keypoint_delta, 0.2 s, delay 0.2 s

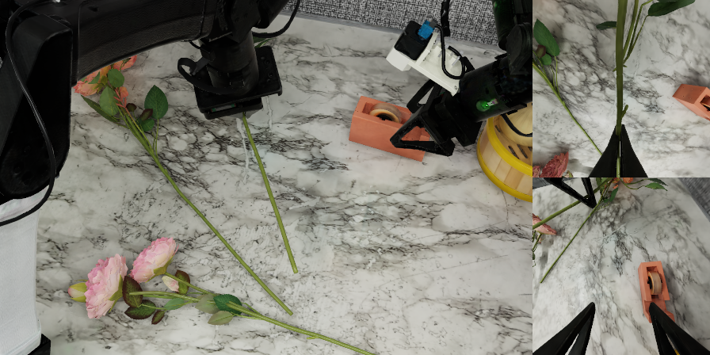R 184 592 529, -64 73 24, 43 9 90, 69. L -31 598 556, 7 96 26, 97 -12 19, 2. Camera 711, 0 80 60, 100 0 0

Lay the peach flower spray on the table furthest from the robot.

R447463444502495559523486526 L514508506471500508481498502
